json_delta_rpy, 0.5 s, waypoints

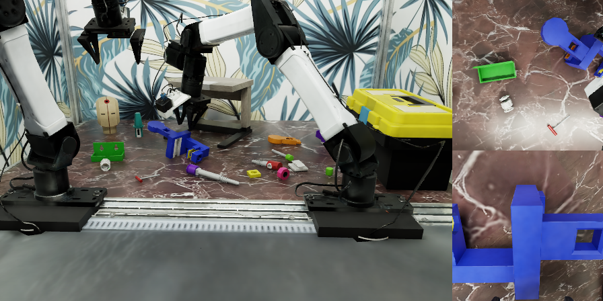R 336 80 94, 14 19 -97, 56 79 23, 40. L 234 225 280, 37 0 -93, 0 -100 0, 95. Camera -658 -73 354, 95 4 -32, 4 -100 0

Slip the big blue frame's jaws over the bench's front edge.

{"right": {"position": {"x": 2.8, "y": 2.6, "z": -24.6}, "rotation": {"roll": -0.8, "pitch": -0.3, "yaw": -0.5}, "grip": 0.42}, "left": {"position": {"x": -0.5, "y": 0.4, "z": -0.5}, "rotation": {"roll": -0.3, "pitch": 0.3, "yaw": 0.0}}}
